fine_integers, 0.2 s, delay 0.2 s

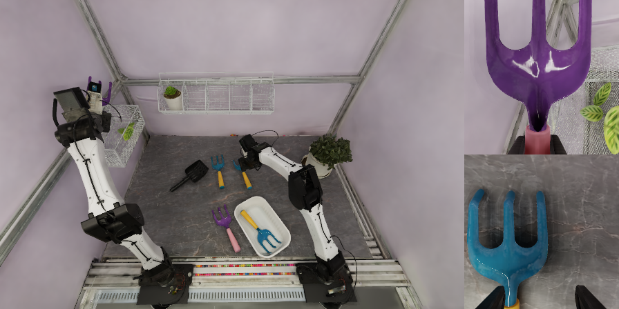R 490 -38 46, 38 10 -92, 29 -96 2, 58. L 427 533 440, 78 46 -42, 24 -84 -48, 20. Camera -112 50 868, 64 0 -77, -1 -100 0
49007,-3796,4616,-30015,-4515,-6165,5823,42693,53250,44023,-22628,330,-12272,1978

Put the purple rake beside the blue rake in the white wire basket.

44648,-2221,2968,-30210,-4677,-4965,5943,42747,53331,34566,-25985,369,-8959,0
